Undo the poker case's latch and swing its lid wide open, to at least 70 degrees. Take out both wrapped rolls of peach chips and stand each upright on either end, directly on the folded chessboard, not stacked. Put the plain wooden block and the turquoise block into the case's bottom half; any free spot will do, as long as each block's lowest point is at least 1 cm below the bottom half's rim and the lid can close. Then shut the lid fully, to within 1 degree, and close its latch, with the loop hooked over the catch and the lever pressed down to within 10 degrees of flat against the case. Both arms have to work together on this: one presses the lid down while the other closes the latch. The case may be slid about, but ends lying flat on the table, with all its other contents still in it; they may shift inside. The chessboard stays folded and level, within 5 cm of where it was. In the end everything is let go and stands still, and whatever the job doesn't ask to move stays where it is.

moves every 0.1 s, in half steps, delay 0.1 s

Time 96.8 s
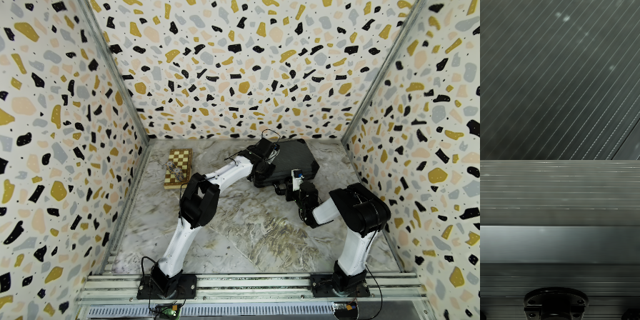C550 R560708391483540590598500519026 L533692399537580546578500437000

R499498502453500491500 L505524508
R499498502452498490500 L505524508
R497500501449498491500 L505524508
R498500499447498490500 L506524506
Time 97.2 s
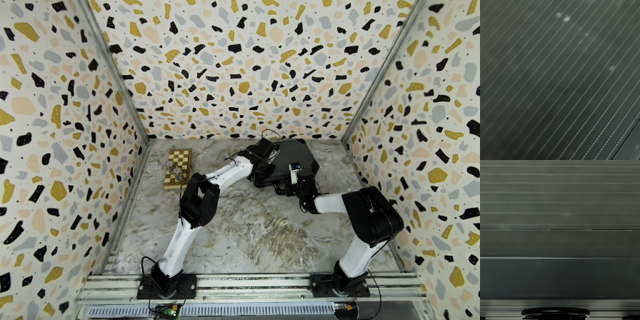C550 R560707393485560578598500518026 L533692399537580547578500438000

R499502497459498493500 L506524506
R499502494474498495500 L506524506
R500502493487498499500 L506524506
R500504493493498500500 L506524506
